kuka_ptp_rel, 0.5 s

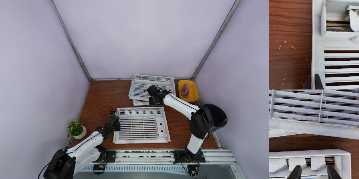R joints 36 104 85 -50 14 33, 362 -93 127, 40 -1 -92, -1 -100 1, 41. L joints -30 55 18 -19 -14 -28, 222 220 41, 58 -7 -81, 1 -100 9, 5. Camera -112 53 891, 63 2 -78, 0 -100 -2

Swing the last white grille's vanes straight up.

R: PTP_REL {A1 3.44, A2 4.41, A3 3.81, A4 -2.12, A5 -1.54, A6 2.56}
R: GRIP(41.6)
L: GRIP(0.0)
